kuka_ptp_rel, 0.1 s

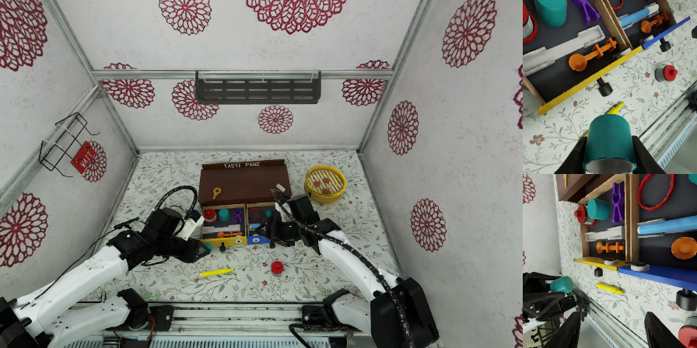R joints 25 67 41 -27 -35 44, 222 -89 151, 22 73 -65, 1 -66 -75, 57. L joints -35 57 38 -39 19 -17, 175 116 134, 23 -56 -80, -46 -79 42, 39. Camera -139 -87 894, 64 1 -77, 0 -100 -1

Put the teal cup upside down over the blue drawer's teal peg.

R: PTP_REL {A1 -0.99, A2 1.11, A3 -0.41, A4 2.99, A5 -3.54, A6 2.88}
R: GRIP(57.3)
L: PTP_REL {A1 -0.51, A2 0.43, A3 -1.72, A4 6.65, A5 0.77, A6 -0.82}
L: GRIP(28.2)
